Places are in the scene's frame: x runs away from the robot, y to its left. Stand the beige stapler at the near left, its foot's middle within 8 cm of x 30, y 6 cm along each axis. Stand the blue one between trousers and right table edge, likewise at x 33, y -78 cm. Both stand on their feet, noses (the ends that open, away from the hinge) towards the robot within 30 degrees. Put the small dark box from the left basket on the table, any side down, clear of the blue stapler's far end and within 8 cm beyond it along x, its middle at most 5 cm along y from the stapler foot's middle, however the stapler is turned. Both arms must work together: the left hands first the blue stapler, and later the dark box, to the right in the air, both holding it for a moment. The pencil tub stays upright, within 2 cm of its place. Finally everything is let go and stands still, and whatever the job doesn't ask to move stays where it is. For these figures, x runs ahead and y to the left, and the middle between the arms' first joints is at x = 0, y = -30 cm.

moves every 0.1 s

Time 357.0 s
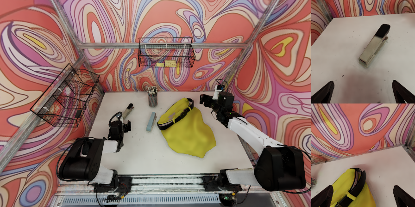C550 R588639382499540592597522491093 L436681358482546587598511515093

L508495497500502500500
L516491494499504499500
L527483491499507498500
L534479488499509498500
L529484488498508498500
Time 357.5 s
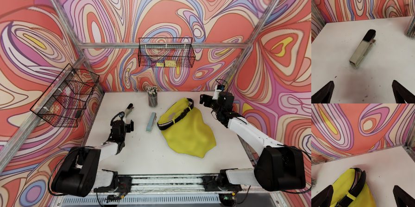C550 R588639382499540592597522491093 L445675356490545589599510506093

L531489487496508498500
L533492486495508498500
L536491487496509497500
L537491487497509497500
L537493487497508497500
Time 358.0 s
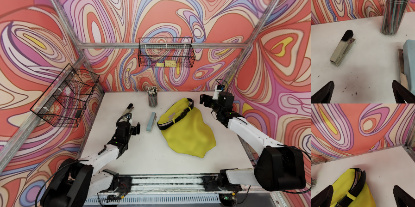C550 R588639382499540592597522491093 L460672350505549587599507490093

L534495488498507498500
L534496489499507497494
L531496491499506497494
L530495492500506497500
L522494495500504497500
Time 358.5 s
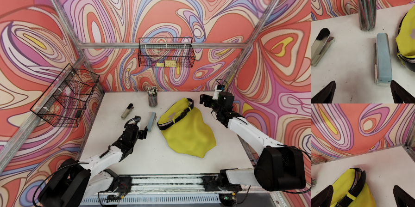C550 R588639382499540592597522491093 L475673345518551584597504477087

L518495497501503498500
L515496498501502498500
L516496499501502498500
L514496500
L512494502501501498500
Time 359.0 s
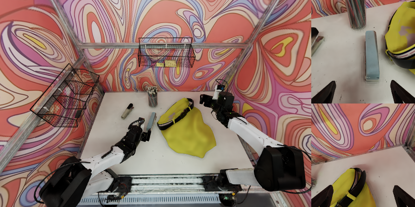C550 R588639382499540592597522491093 L480674342523553582596502471087

L510492503
L510492503502500498500
L509494502
L508495502501500498500
L507494503
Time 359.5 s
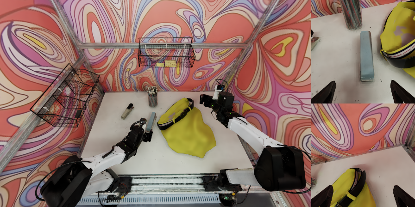C550 R588639382499540592597522491093 L483674341526553581595501469087

L506493503
L505493504
L503493505
L502493505
L502494505
L502494505
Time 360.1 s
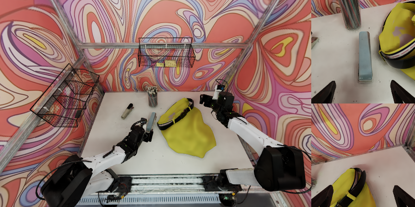C550 R588639382499540592597522491093 L484673341526552581595501469087

L502494504
L501496502
L501497501
hold
hold
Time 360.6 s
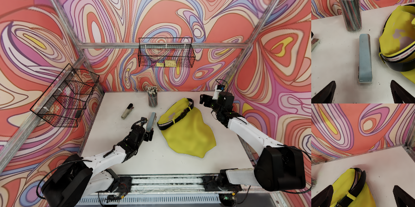C550 R588639382499540592597522491093 L484672342525551582595500470087

hold
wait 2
L502505503500501500494
L503509507500501500494
L506516511500501500491
L508519514500501500494
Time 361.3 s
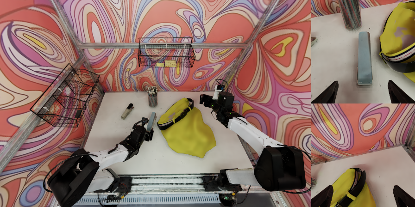C550 R588639382499540592597522491093 L486677344525553581595501470078

L510519516501501499492
L510516518503501498494
L509514518503501498494
L508511517503501498500
L506508515503501498500
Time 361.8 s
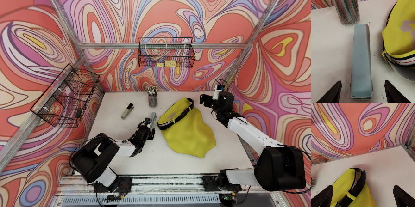C550 R588639382499540592597522491093 L489686349524553581596501471068

L503504511503501498500
L501504508
L500505506
L500508506
L500508505
